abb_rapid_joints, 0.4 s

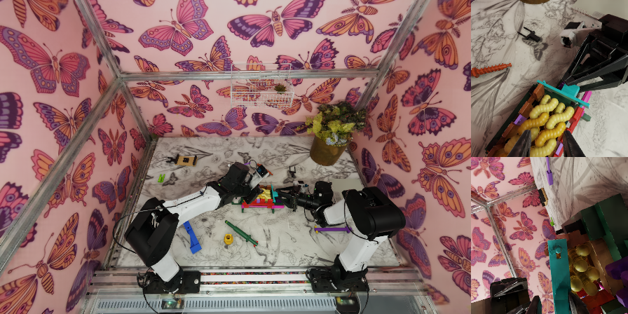R joints 9 103 23 60 -54 91, 319 -117 90, 43 88 -19, -36 -3 -93, 23. L joints -41 95 60 -6 15 11, 313 -27 140, 38 -67 -63, -86 -50 1, 32. Camera -120 61 885, 63 1 -78, -1 -100 -2
T_ROB_R: MoveAbsJ [8.5,103.4,23.0,60.4,-54.1,90.8], vmax, fine, tool0;
T_ROB_R: g_MoveTo 22.5;
T_ROB_L: MoveAbsJ [-41.2,94.7,59.6,-6.4,14.8,11.4], vmax, fine, tool0;
T_ROB_L: g_MoveTo 31.9;

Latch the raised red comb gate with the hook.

T_ROB_R: MoveAbsJ [8.6,107.8,21.7,65.3,-53.5,90.9], vmax, fine, tool0;
T_ROB_R: g_MoveTo 23.6;
T_ROB_L: g_MoveTo 31.3;
